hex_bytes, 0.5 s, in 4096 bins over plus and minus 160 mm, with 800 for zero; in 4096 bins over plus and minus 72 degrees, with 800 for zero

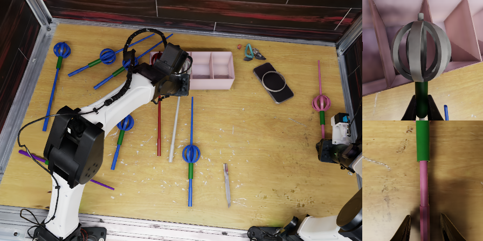R 478 832 275, 6 87 49, 99 0 -12, 40. L 10 766 458, 30 85 43, 95 -24 -19, 15. Camera 846, 2 92 40, 100 -2 0

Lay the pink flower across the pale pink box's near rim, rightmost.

7FE7FD805800800800E6C8088057E4800800800AB7
